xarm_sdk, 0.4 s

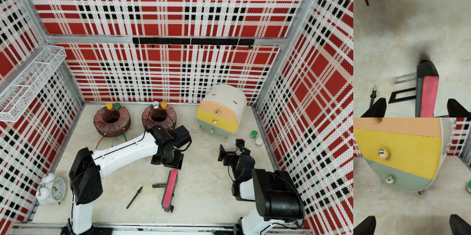R 374 -306 112, 97 4 -23, 4 -100 -1, 86. L 264 -12 141, 15 -5 -99, -19 -98 2, 70. Camera -117 -48 887, 66 1 -76, 2 -100 1
right.set_servo_cartesian([374.4, -306.2, 112.3, -176.4, -76.9, -1.5])
right.set_gripper_position(850)
left.set_servo_cartesian([263.5, -12.4, 140.8, 179.1, -9.2, -10.9])
left.set_gripper_position(690)

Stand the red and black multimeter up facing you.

left.set_servo_cartesian([247.0, -19.9, 141.0, 180.0, -2.9, -11.6])
left.set_gripper_position(686)
